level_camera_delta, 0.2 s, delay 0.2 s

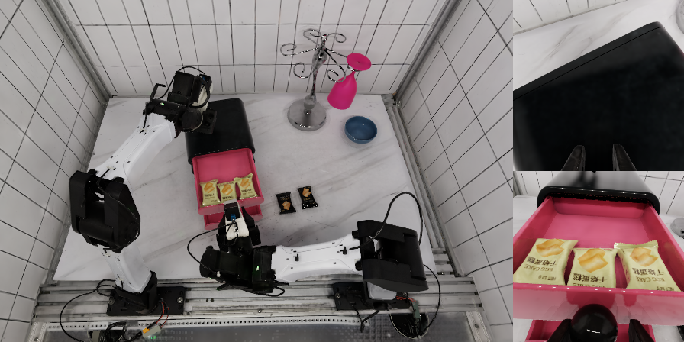R -50 734 298, -19 31 93, 98 -5 21, 43. L -141 684 574, 18 78 60, 96 0 -29, 23. Camera 884, 1 86 50, 100 -1 0

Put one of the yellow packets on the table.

R490440515442501496501 L499523495493500503499
